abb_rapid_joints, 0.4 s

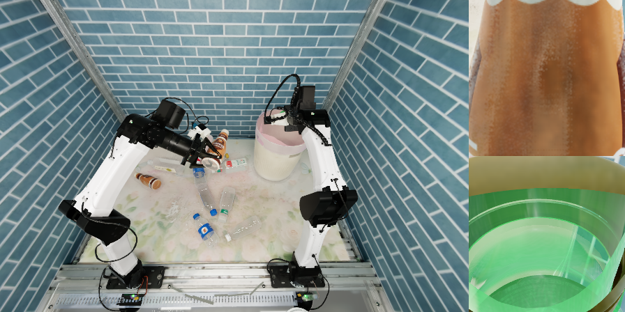R joints 2 114 132 -54 7 -95, 537 -305 344, 80 -9 -59, 59 10 80, 59. L joints -29 108 132 -82 53 -36, 283 -1 368, -10 -85 -51, -9 -51 86, 56. Camera -55 -60 797, 64 -1 -77, -1 -100 1
T_ROB_R: MoveAbsJ [1.9,113.5,132.4,-54.5,7.2,-94.6], vmax, fine, tool0;
T_ROB_R: g_MoveTo 58.5;
T_ROB_L: MoveAbsJ [-28.7,108.2,131.9,-81.8,52.8,-36.5], vmax, fine, tool0;
T_ROB_L: g_MoveTo 55.6;

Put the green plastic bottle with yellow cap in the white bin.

T_ROB_R: MoveAbsJ [1.9,113.2,132.7,-53.4,6.9,-94.1], vmax, fine, tool0;
T_ROB_R: g_MoveTo 39.6;
T_ROB_L: MoveAbsJ [-28.7,107.9,132.2,-80.8,52.9,-36.7], vmax, fine, tool0;
T_ROB_L: g_MoveTo 35.9;
